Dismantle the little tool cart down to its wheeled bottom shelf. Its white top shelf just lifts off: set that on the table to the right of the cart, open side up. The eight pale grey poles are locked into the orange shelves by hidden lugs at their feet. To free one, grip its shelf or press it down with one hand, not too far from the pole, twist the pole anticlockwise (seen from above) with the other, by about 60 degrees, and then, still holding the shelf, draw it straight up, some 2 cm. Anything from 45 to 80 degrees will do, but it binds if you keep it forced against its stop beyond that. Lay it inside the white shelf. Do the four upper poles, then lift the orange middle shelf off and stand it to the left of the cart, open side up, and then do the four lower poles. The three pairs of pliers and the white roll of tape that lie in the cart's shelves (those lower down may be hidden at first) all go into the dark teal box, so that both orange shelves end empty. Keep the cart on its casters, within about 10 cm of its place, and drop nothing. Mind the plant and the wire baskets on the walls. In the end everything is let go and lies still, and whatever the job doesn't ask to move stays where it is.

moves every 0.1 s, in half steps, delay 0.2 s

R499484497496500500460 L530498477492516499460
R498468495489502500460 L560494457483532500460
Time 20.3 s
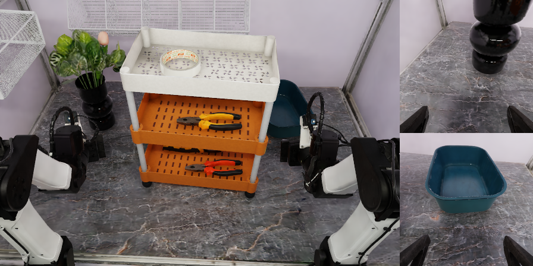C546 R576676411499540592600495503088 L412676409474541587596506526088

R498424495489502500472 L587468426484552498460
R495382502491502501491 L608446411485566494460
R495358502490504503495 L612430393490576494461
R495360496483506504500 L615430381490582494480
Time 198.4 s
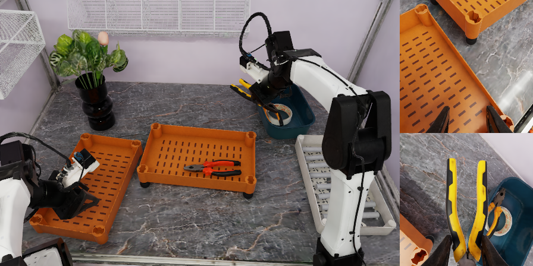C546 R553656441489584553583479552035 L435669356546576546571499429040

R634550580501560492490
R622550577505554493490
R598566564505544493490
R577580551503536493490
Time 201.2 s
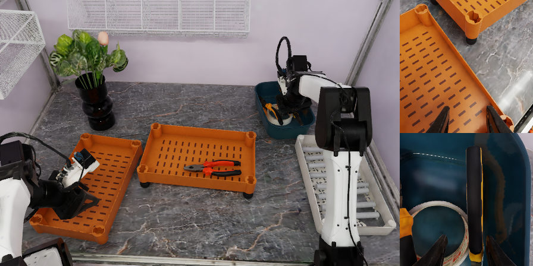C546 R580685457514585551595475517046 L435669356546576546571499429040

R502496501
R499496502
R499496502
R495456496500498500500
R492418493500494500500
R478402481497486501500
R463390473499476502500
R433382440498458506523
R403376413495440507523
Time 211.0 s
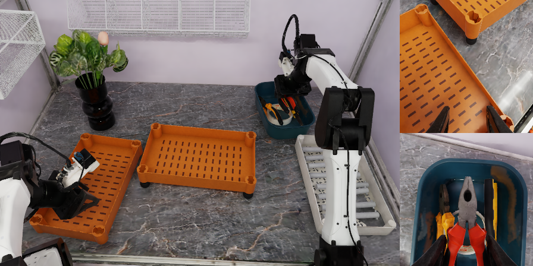C546 R571672459489587548598502520047 L435669356546576546571499429040

R511552515500506496490
R512542518501506496490
R513542516501506496514
R511544515501506496511
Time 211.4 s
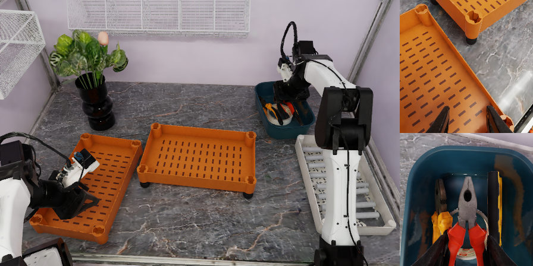C546 R571676458489588546598502520047 L435669356546576546571499429040

R509544514500506496510
R510548508498506495500
R511552500493506495500
R508550495491506496500
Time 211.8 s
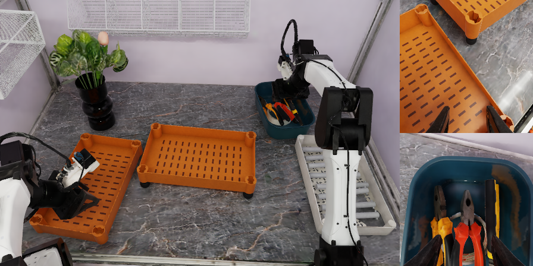C546 R572675460489586550598501519058 L435669356546576546571499429040

R507536494493504497500
R504514495
R502506494
R502506494
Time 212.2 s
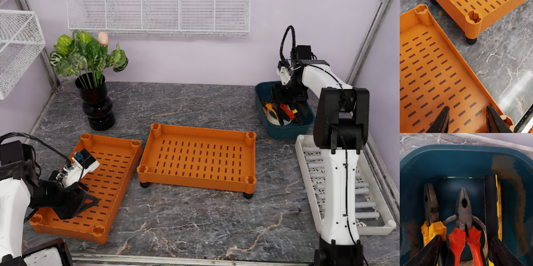C546 R572680460491587548598501517058 L435669356546576546571499429040

R502506494
R502506494
R502506494
R500506494
R500504494
R502504494
R502506494
R502506494
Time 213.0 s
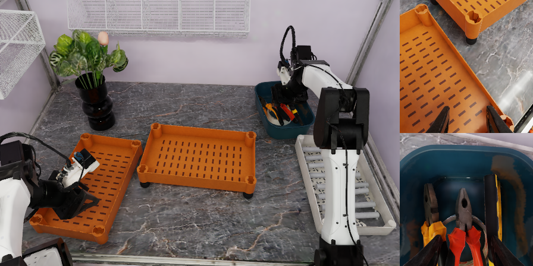C546 R572680460491587548598501517058 L435669356546576546571499429040

R501470487
R502436479494500500500
R501400470
R499362470500500500500
R497360458
R498368439
R499374442
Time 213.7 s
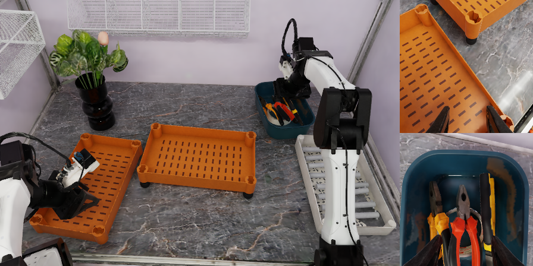C546 R573672457493589544599500516058 L435669356546576546571499429040

R497384452508498501500
R498412467507498503500
R497436475506498502500
R496450481506498502500
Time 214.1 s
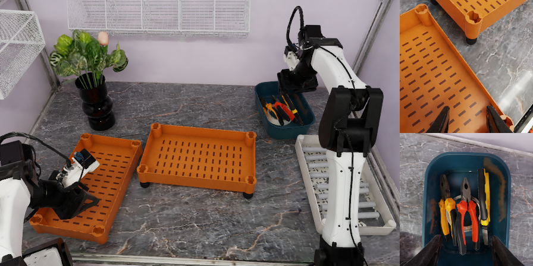C546 R573660451493589545599499516058 L435669356546576546571499429040

R498450484506498502500
R496446488508498501500
R497442490510498502500
R497440492510498502500
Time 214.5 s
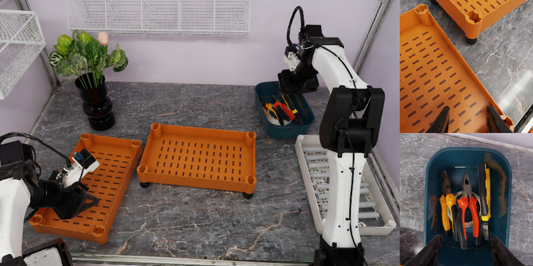C546 R573661450493590543599500516058 L435669356546576546571499429040

R497446492510498502500
R497460497507498503500
R497480501
R497496503
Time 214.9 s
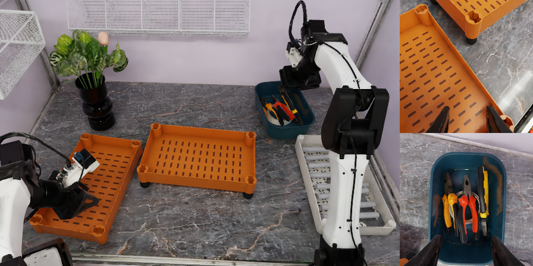C546 R573654448493588547599499516058 L435669356546576546571499429040

R499504504
R500504504
R500506504
R501508503
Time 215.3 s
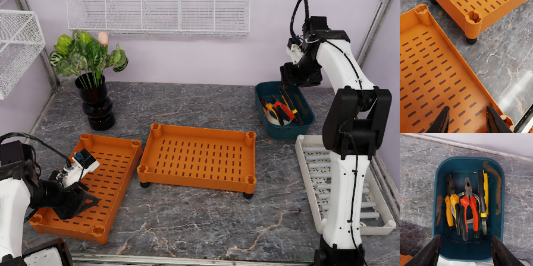C546 R573653448492588547599500517058 L435669356546576546571499429040

R501508503
R501508503
R501508503
R499508502
R499508502
R499508502
R499508502
R499506502
R499508502
R499508502
R499506502
R499506502
R499504502
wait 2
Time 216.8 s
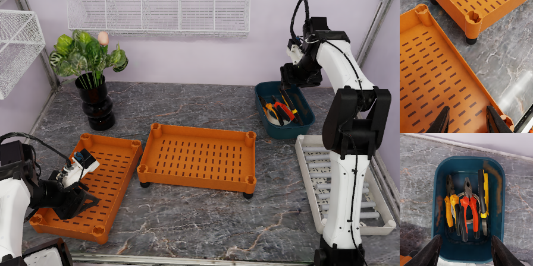C546 R573654449492588547599501516058 L435669356546576546571499429040

done
